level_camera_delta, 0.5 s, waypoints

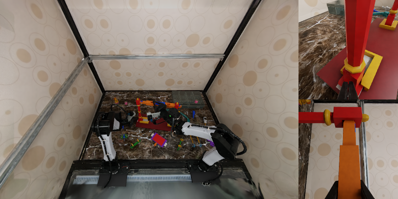R 39 620 484, -61 -1 80, 1 -100 -1, 26. L -109 857 496, 85 31 43, 45 2 -89, 0. Camera 897, 0 76 65, 100 0 0

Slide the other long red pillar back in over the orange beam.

R500501500499500500487 L514500501498499499500
